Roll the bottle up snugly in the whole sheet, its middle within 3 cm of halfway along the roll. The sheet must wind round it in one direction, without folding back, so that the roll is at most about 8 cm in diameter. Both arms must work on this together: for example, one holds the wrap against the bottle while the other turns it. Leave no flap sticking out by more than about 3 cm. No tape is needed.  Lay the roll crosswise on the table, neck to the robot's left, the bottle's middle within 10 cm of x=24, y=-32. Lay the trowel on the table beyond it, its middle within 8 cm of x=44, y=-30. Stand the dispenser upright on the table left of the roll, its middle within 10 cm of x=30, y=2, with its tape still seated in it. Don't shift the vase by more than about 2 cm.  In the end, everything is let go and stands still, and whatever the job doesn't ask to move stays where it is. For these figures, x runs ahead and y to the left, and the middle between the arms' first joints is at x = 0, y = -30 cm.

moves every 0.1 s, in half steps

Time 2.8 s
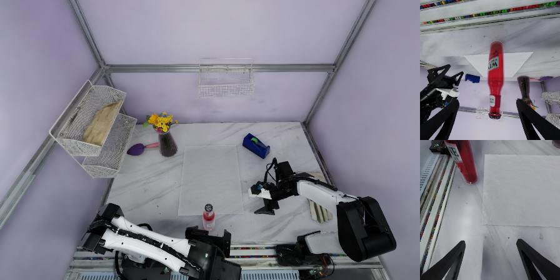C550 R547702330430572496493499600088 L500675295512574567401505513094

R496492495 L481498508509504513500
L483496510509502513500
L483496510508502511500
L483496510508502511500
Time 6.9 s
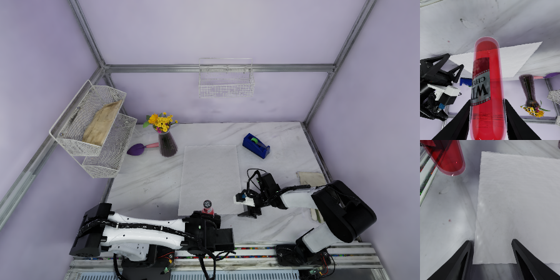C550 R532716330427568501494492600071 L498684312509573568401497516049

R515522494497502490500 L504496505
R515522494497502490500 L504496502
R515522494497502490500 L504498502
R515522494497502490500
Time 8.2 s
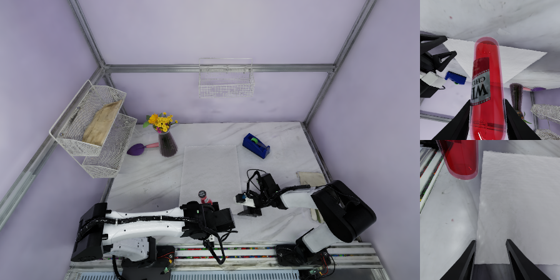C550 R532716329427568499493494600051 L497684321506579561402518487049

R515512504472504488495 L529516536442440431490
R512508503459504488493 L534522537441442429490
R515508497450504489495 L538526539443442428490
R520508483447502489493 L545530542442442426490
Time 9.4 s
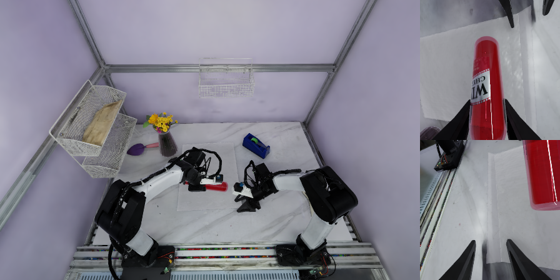C550 R531714331427565478492523597054 L494701351539591516498518402049

R521522488536504489500 L605464508451502402490
R520524493538506487500 L593460499463512418490
R517522500531506488500 L580460494471514429490
R513518508515508489460 L566462489483514446490
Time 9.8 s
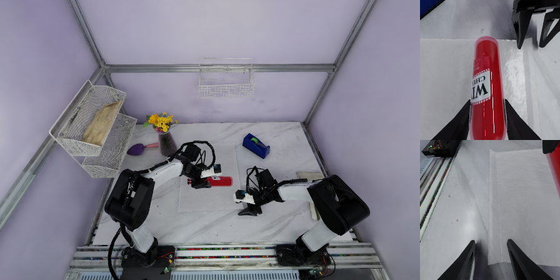C550 R532716329427568490491505600047 L499702355556582506507503400049

R513514508507508490460 L554464486490514458490
R512504499502508489464 L550464484492516461490
R513496493500506490483 L550464481493516463490
R515494487498506487492 L550464481493516463490
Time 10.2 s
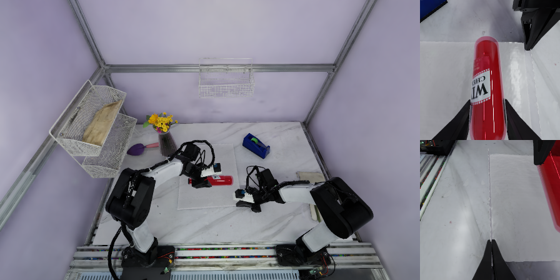C550 R531714332427568496492498600002 L499702356557582506508502400049

R515492484496506488500 L550464481493516463490
R513492483496506491500 L550464481493516463490
R511494487497504492500 L550464481493516463490
R507496493496504495500 L549464479491516464490
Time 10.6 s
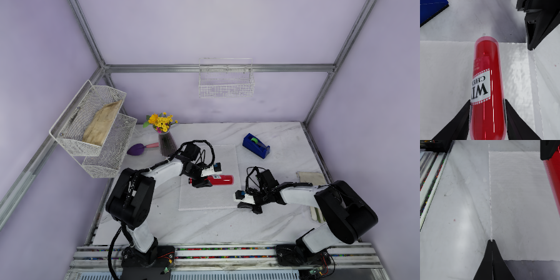C550 R533714330429571496494499600001 L500702356559580507507503400049

R506496495 L545468477491516467490
R505494496 L540472476491514470490
R505494496 L532474477491512474490
R503496498 L526476478491510477490
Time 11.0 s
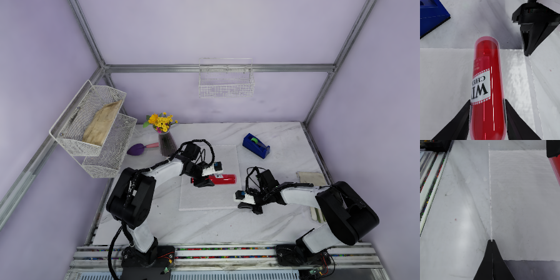C550 R533714329430571496495500600001 L503700356565576505505502400049

R502498499 L520482480492508481490
L516486481492508486490
L511490485493506490490
L506494488495504494490
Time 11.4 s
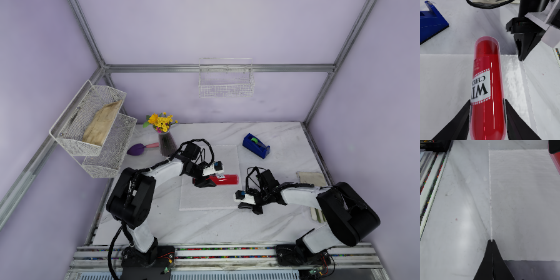C550 R533714329430572496495501600001 L505698354569572501502499400049

L503496493
L501500494
L499502496
L498502497
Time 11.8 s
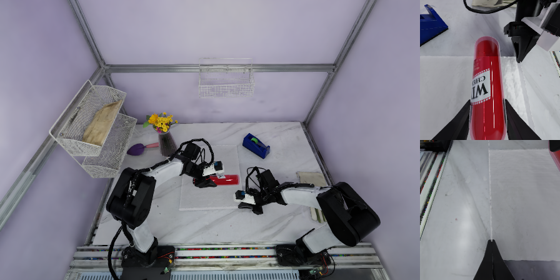C550 R533714329431572496495501600001 L506698354571571500501498400049

L496502498
L496502498
L498502497
hold
R519498489500496500500 L514504495500496500490
R538500477498494501500 L528508495504492499490
R560500467498494501500 L549516482506492498490
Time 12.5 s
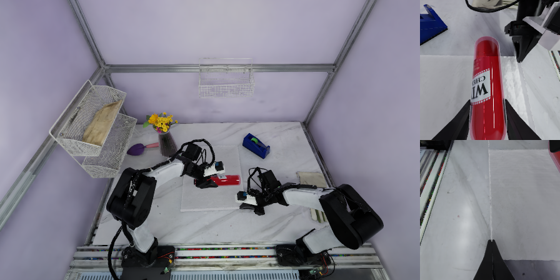C550 R536713328431572496495500600001 L508698352571570499502497400049

R571500461497492502500 L561526471508492497490
R564498469497494502500 L552536473509494499490
R552498477497496502500 L538540485512494499490
R529498486497498502500 L522540504514494499490
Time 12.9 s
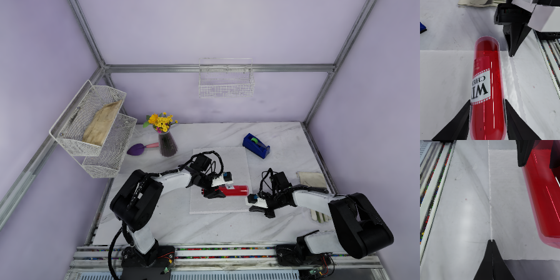C550 R546713325431572497495500600001 L516704343572569496499495400049

R515498497498504504500 L514546509514494502490
R504496502 L505548514511492505490
R502496503498504504500 L500548510509494506490
R503488500494504502500 L497538510508494504490
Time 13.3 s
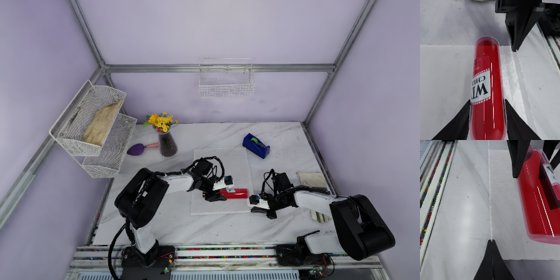C550 R547713325431572497495500600001 L517710342572570496499495400049

R505478496490504500500 L495530514508494504490
R504464505491502501500 L495522514508494504490
R500452517494502502500 L495516514508494504490
R497448534 L495516514508494504490
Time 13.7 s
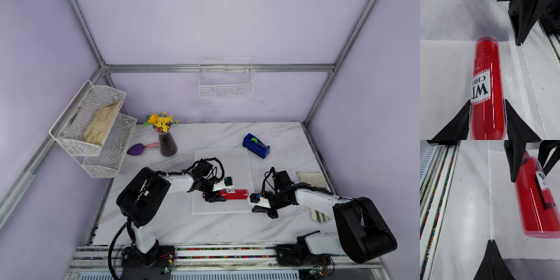C550 R548710324432573494496504600001 L517711342572570496500495400049

R498446541502500506500 L495516514506494505490
R497454547505500506500 L494516512506494505490
R496464545505500506500 L494516512506494505490
R495478531 L495514511506496505514
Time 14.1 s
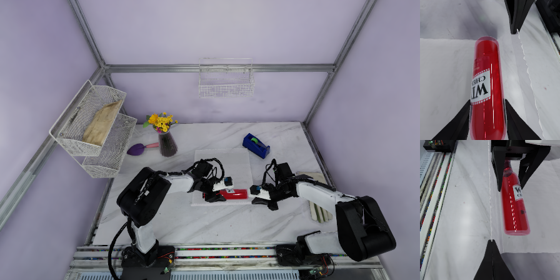C550 R547704331431573497496500600001 L517712343571570498501496400049

R496484522 L496510508505496504510
R496488515 L485492496500500507509
R496490515 L461486474489500515500
R497490512 L431462463488500531500
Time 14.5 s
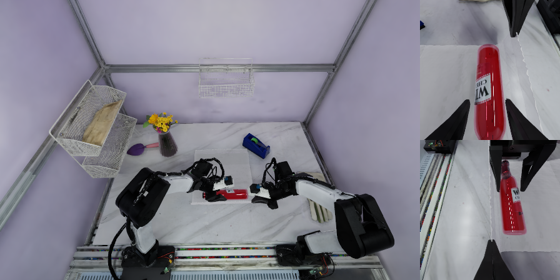C550 R547704331431573496496501600000 L517709344572569500500499400059

R497490512 L410440454493498545500
R496488515 L401446468506490563522
R497488517504502505500 L396468479518482576522
R495490514 L431494476516488563525
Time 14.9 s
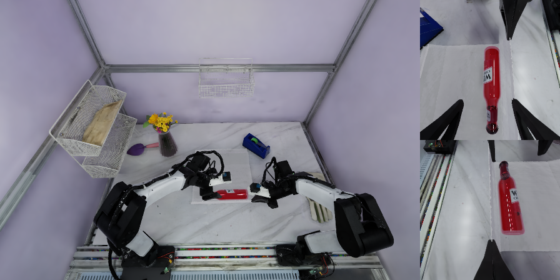C550 R547703332431573497496500600000 L510695343560579511504511401083

R496494508 L469504463510498545514
R496494505 L476512470501500532508
R498494504 L473512483498498524500
R497496502 L467510492497494520500
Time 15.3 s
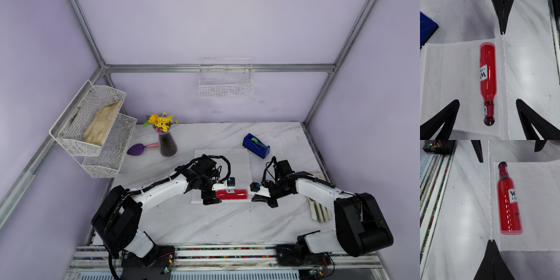C550 R547703333431572497496500600000 L510695340553584514501516401093

R497496500 L469512491496496518500
R497496500 L469512491496496518500
R497498500 L470510489495496516500
R497498500 L473510490496496515500
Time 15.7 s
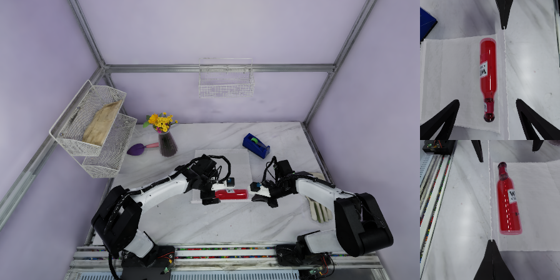C550 R547703333431572498496500600000 L508695340550586514502516401093

R497498500 L480508490495498511500
R496498498 L486504491496500508500
R496498498 L493502493
R498498497 L498500497
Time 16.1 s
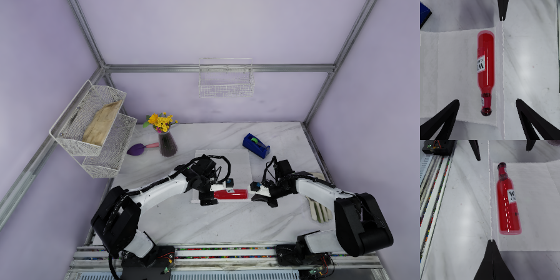C550 R547703333431572498497500600000 L506696339546588513502514401093

R498498497
R498498497
hold
hold
R499498486476498500500 L514512509504500495500
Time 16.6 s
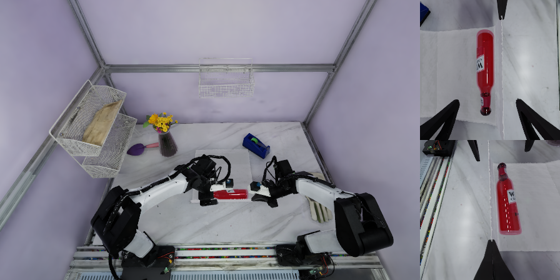C550 R547703333430572497497501600000 L506696339546588513502514401093

R502496472451496501500 L527522517507498493500
R501492477428496500500 L535546521507498493500
R502486479418496500500 L536572519
R502486489421496500500 L524588510498498501495
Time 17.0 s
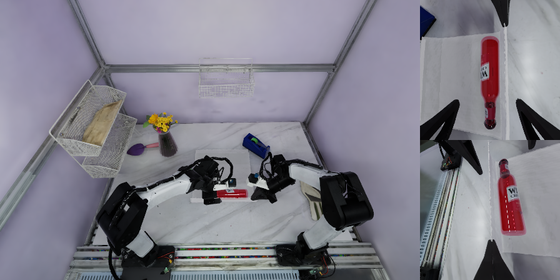C550 R547703335430568476498531595000 L511700342549586516501517402092

R501486492426496499500 L516584505497498502495
R502494499450496499516 L516570508498498501481
R501500504473498500516 L517562513497498500484
R513492493486494498528 L509556509497498502473
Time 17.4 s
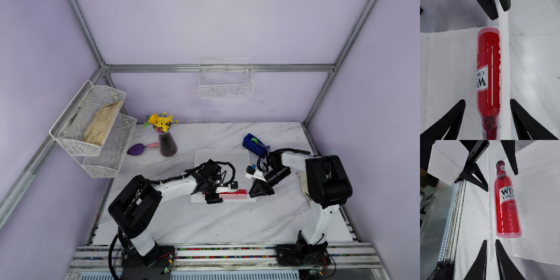C550 R546702339428559463498551586020 L513709344548587515501516401069

R525488487491490494517 L501550502494498505481
R545474487488488494527 L497536500495498504460
R561462485487486492519 L497530500495498504460
R538470522514490482528 L495528496495498504460
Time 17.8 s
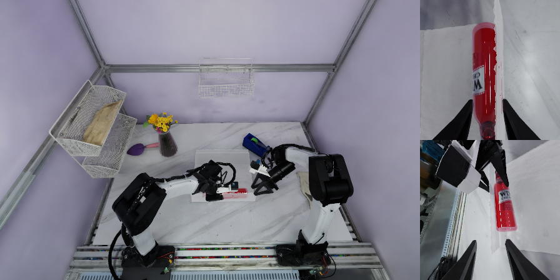C550 R550697343426558465499550587054 L513711344548587514501516401048

R507482554543494474519 L496528495495498504460
R505482541580490467528 L493522493494498505460
R516470525607488464519 L490516490492498506490
R526464506622500464517 L487506475473498507490
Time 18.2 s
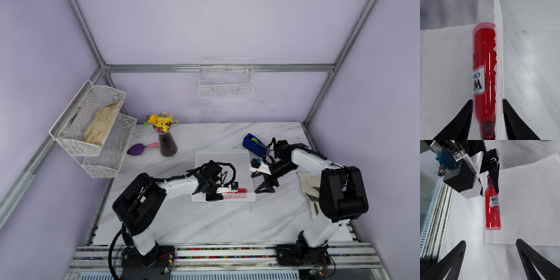C550 R549691347431572489499514599088 L513711344547587514501515401048

R524466505625512464508 L484498457456500507490
R515480507622522464500 L482484441426502507490
R511484512620532465500 L481470430406502504490
R505488521614538474500 L488458435396502499490
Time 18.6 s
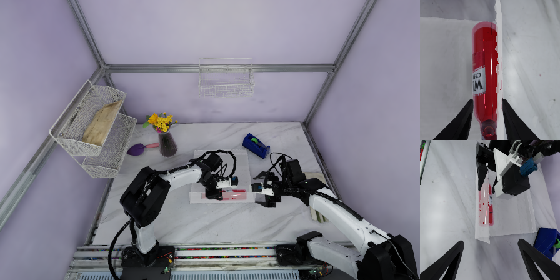C550 R548689337439572532498457590093 L512709342543590490502488401047

R502486530612544484500 L494448437390502495490
R494486539597542491500 L501448447396500489490
R487484544587540494500 L506446454402498487490
R475466550575532505500 L511450460418498485490
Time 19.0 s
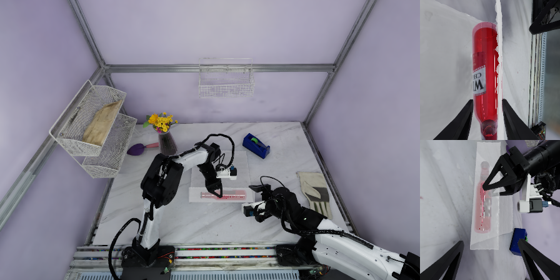C550 R542694332443556560496425566093 L511707343542580456504450413047

R464458549565526515500 L511452465431498486490
R475484538542518507500 L515460472451496486490
R486512522521512495500 L514468482465494486490
R502506520513512493500 L513466481473492487490
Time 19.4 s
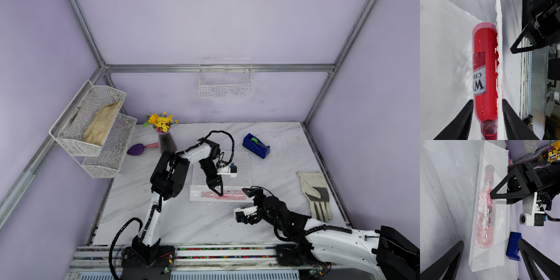C550 R536699333444552564493419559093 L512708344542572445502439421047

R508490521515514497500 L512466479476492488490
R511480522517514500500 L511464477476492488490
R511480522517514500500 L511464477476492488490
R514484522514514499500 L511464477476492488490
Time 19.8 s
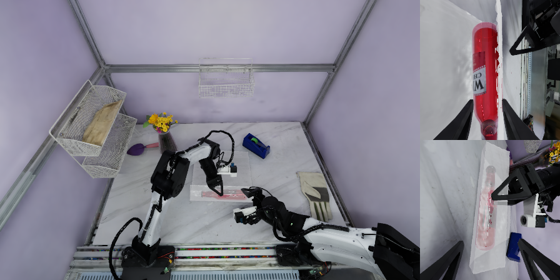C550 R536699333443551565494419558093 L512708344542572445502438421047

R515486521514514499500 L511464477476492488490
R516488518513512498500 L511466477477492489490
R513492515510510497500 L513468481482494488490
R511494512508508497500 L513474483486496491490
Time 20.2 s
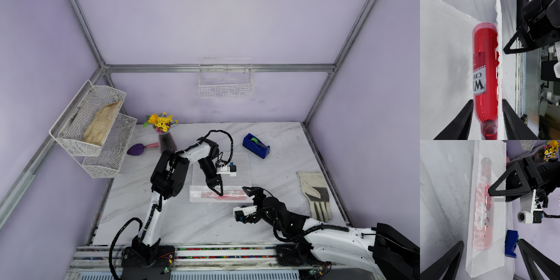C550 R537698335446548569496416554093 L512705342545568442503434425047

R507496507503506498500 L512480489489496491490
R505500504 L510488493493498493490
L506494495
hold
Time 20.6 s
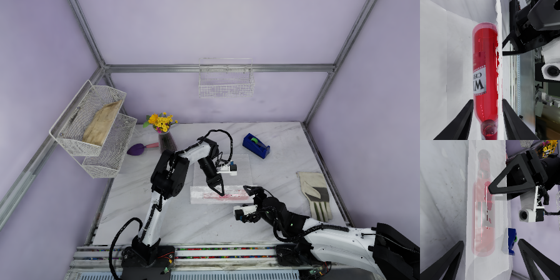C550 R537697336448547571496415553093 L513703341548564439501431428047

hold
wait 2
R496502501502500503500 L499498508510500503490
R492500503505500506500 L499494516517500503490
R485502511505498506500 L499490516517500503490
